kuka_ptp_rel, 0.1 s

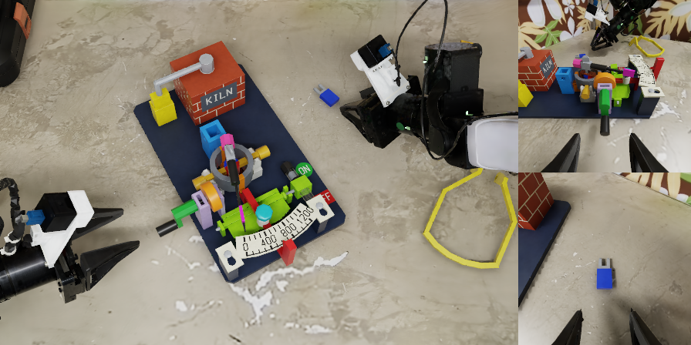R joints 7 114 61 11 -25 -21, 475 -163 43, 61 51 -61, 64 -77 0, 46. L joints 3 68 12 25 60 29, 245 169 105, 46 -85 -26, -88 -47 -1, 45. Camera 11 17 709, 46 -3 -89, -3 -100 2

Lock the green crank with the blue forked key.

R: PTP_REL {A1 0.39, A2 1.60, A3 1.50, A4 0.21, A5 0.15, A6 0.06}
R: GRIP(45.9)
L: GRIP(46.5)
